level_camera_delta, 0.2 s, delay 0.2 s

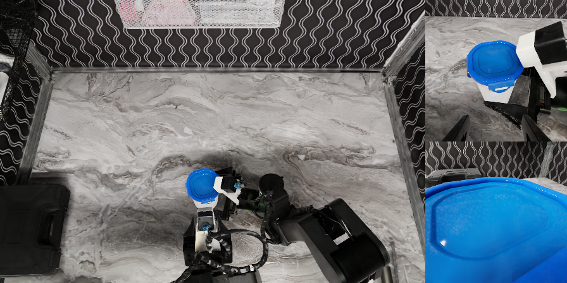R -33 834 232, -96 15 22, 22 1 97, 93. L -30 759 138, -7 47 88, 100 1 7, 54. Camera 911, -2 91 41, 100 2 0

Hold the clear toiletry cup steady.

R500500500500499500459 L500500500500500500499
